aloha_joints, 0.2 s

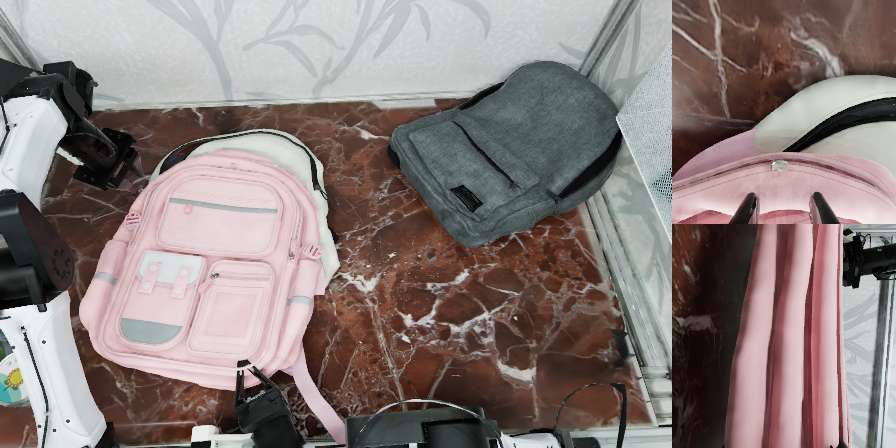R joints 91 128 47 66 64 -76, 143 114 65, 89 43 -13, 11 6 99, 41. L joints 8 139 130 -75 10 -58, 488 341 92, 11 -16 -98, 89 -41 17, 28. Camera -7 -26 789, 48 0 -87, -4 -100 -2
[0.133, 2.417, 2.261, -1.315, 0.175, -1.008, 0.30, 1.591, 2.240, 0.817, 1.147, 1.114, -1.331, 0.44]

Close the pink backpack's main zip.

[0.127, 2.461, 2.233, -1.274, 0.154, -1.014, 0.29, 1.591, 2.240, 0.817, 1.147, 1.114, -1.331, 0.01]
